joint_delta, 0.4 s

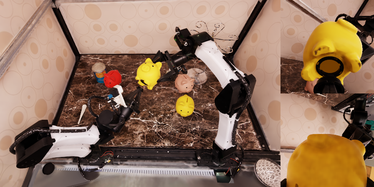R joints 30 113 118 -80 -67 97, 295 4 310, -30 88 -38, -91 -38 -15, 90. L joints -61 58 11 64 -27 -24, 215 77 273, 81 -52 26, -57 -64 51, 1. Camera -186 43 841, 56 4 -82, 3 -100 -3

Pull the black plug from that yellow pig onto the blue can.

R497520509560689538489 L558509538419524500499
